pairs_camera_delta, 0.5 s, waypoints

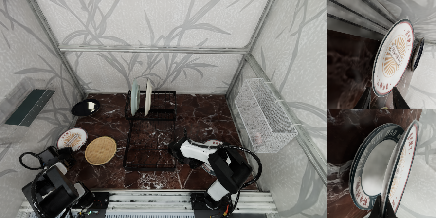R 224 272 828, 72 25 64, 62 -66 -43, 5. L -536 245 877, -25 -13 96, -21 -96 -19, 32. Camera 883, 1 -64 -77

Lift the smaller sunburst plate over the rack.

R: position x=+0 y=+13 z=+12 rotation rx=+0.1 ry=+0.5 rz=-0.1 grip=+14 | L: position x=-10 y=-10 z=+28 rotation rx=+0.5 ry=-0.1 rz=-0.5 grip=-1
